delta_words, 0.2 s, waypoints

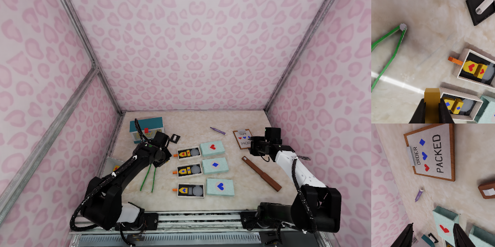R 365 759 471, -16 77 62, -3 63 -78, 48. L -118 792 395, 14 94 32, 80 -30 53, 16. Camera 893, 0 77 64, 100 0 0

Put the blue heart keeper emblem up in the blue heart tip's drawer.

R left 30 up 11 away 30 tipaway 8 ccw 7 tipright 2 open 1 L right 12 up 31 away 1 tipnear 1 ccw 1 tipright 11 close 16
